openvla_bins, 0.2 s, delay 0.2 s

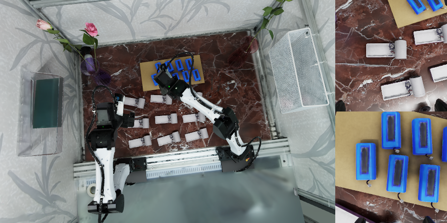R 0 -157 1034, -14 -31 94, 93 -37 2, 58. L -210 4 884, 11 -36 93, 99 17 -5, 92. Camera 1103, 0 -16 -99

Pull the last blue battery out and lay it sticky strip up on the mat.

148 134 118 128 128 128 174 130 128 130 127 125 127 251
